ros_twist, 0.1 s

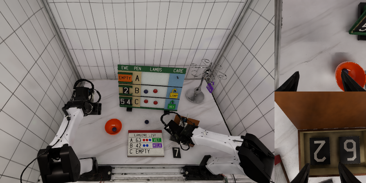R 192 -199 48, 39 -17 -90, -35 -94 2, 53. L 317 327 175, 50 0 -87, -1 -100 0, 76. Camera -142 57 885, 65 0 -76, 0 -100 -1

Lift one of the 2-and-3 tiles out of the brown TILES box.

right_twist: {linear: {x: 0.013, y: 0.003, z: -0.053}, angular: {x: 0.01, y: -0.03, z: -0.02}}
right_gripper: {position: 0.054}
left_twist: {linear: {x: 0.000, y: 0.000, z: 0.000}, angular: {x: 0.00, y: 0.00, z: 0.00}}
left_gripper: {position: 0.076}
